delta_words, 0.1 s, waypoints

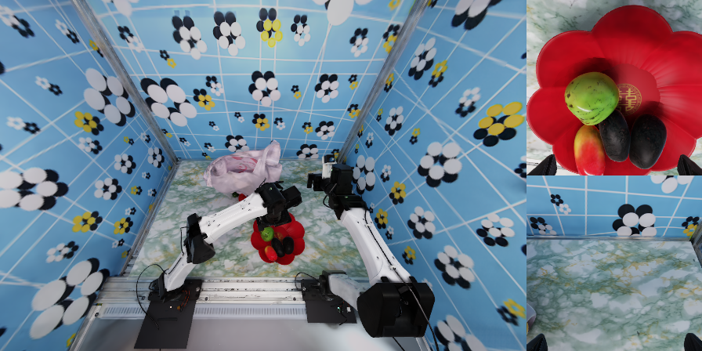R 251 545 444, -1 50 86, 100 0 1, 92. L 41 650 268, 5 100 8, 96 -7 27, 85. Camera 799, 0 77 64, 100 0 0

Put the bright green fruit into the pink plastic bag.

R right 0 tipaway 0 L left 7 down 3 near 4 tipnear 2 tipleft 2 close 1
